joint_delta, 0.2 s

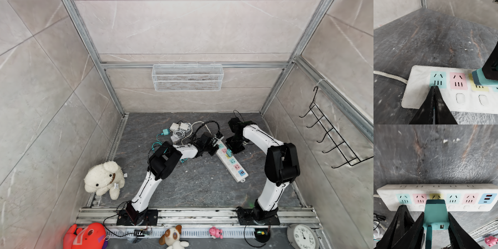R joints 13 107 81 -63 -3 76, 339 -218 88, 0 7 -100, -89 -45 -3, 41. L joints -45 133 86 10 13 7, 403 -148 45, 40 -71 -58, -86 -51 4, 0. Camera -112 57 897, 64 0 -77, 0 -100 0

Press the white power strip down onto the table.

R502493506486485502459 L496496505541511511500
